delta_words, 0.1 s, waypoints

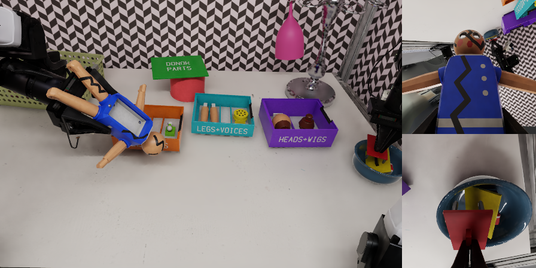R 397 402 448, -6 99 -14, 92 0 -40, 4. L -151 314 417, 94 29 -20, 29 -33 90, 60. Camera 480, 2 65 76, 100 -3 0

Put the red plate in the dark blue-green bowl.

R left 1 down 11 near 5 tipnear 1 ccw 1 close 4 L away 1 tipaway 0 close 41
